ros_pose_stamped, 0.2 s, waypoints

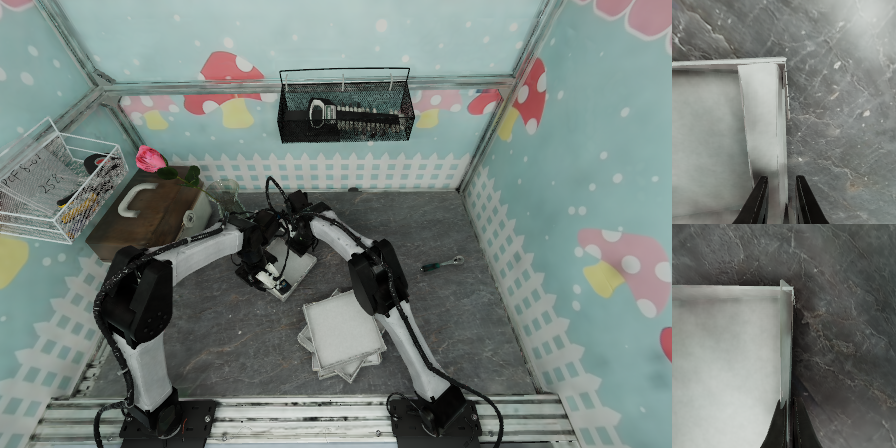R 460 46 32, 21 33 -92, 84 -54 0, 4. L 333 138 44, -1 1 -100, -80 60 1, 17. Camera -53 -79 796, 62 0 -78, 0 -100 0
right_pose: {position: {x: 0.4603, y: 0.0457, z: 0.0317}, orientation: {x: -0.861, y: -0.467, z: -0.176, w: 0.096}}
right_gripper: {position: 0.0037}
left_pose: {position: {x: 0.3332, y: 0.1382, z: 0.0436}, orientation: {x: 0.447, y: -0.895, z: -0.007, w: 0.001}}
left_gripper: {position: 0.0171}

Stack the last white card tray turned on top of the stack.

right_pose: {position: {x: 0.4592, y: 0.0458, z: 0.0297}, orientation: {x: -0.862, y: -0.467, z: -0.174, w: 0.097}}
right_gripper: {position: 0.0000}
left_pose: {position: {x: 0.3366, y: 0.1362, z: 0.0411}, orientation: {x: 0.449, y: -0.893, z: -0.007, w: 0.002}}
left_gripper: {position: 0.0166}
